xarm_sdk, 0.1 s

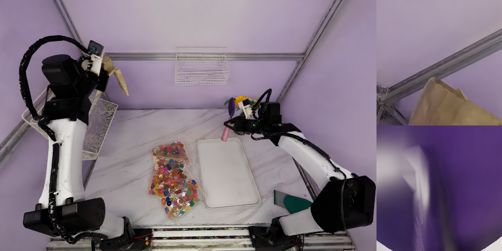R 406 -134 243, 50 72 -48, 30 -66 -69, 21. L 464 360 501, 100 0 -9, -4 -86 -51, 9. Camera -54 58 795, 64 -1 -77, -1 -100 1
right.set_servo_cartesian([406.1, -134.1, 242.5, -124.7, -33.3, -13.7])
right.set_gripper_position(190)
left.set_servo_cartesian([463.5, 359.9, 501.1, -99.8, -58.6, -81.4])
left.set_gripper_position(83)

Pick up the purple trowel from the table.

right.set_servo_cartesian([430.1, -104.6, 251.9, -114.7, -34.8, -19.1])
right.set_gripper_position(0)
left.set_servo_cartesian([477.6, 344.3, 496.9, -95.2, -52.3, -87.0])
left.set_gripper_position(0)
